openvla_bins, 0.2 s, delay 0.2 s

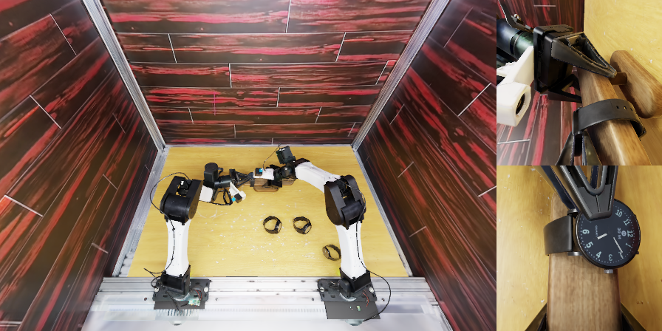R 78 76 992, -60 33 73, 0 -91 41, 49. L 0 58 960, 96 -14 25, -11 63 77, 9. Camera 889, 0 -62 -78

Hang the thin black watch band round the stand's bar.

128 127 127 126 128 128 90 126 130 126 128 128 128 63
